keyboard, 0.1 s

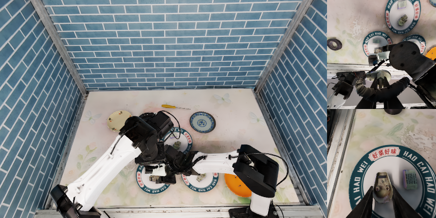R -39 870 270, -59 80 -7, -11 1 99, 36. L -50 659 270, 6 99 8, 99 -7 10, 12. Camera 899, -1 79 62, 100 1 0

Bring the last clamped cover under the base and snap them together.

R> f1 x5 L> x12
